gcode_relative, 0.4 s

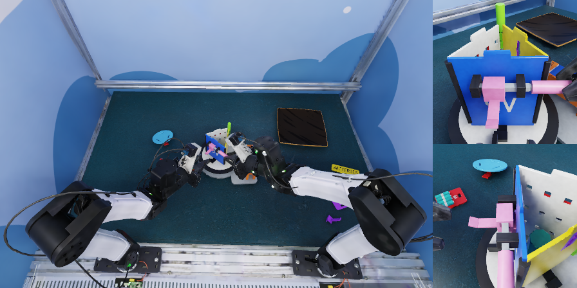R 312 -4 133, 52 70 -49, 79 -62 -4, 12. L 303 88 132, 76 -59 -27, -61 -79 -1, 25. Camera -123 27 847, 57 2 -82, 2 -100 0

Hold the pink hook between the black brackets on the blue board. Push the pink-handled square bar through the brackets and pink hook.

T1 G91 G1 X1.1 Y3.8 Z0.9 A-0.4 B0.5 C0.9 S9.4
T2 G91 G1 X0.0 Y0.0 Z0.0 A-0.1 B-0.1 C0.0 S26.2
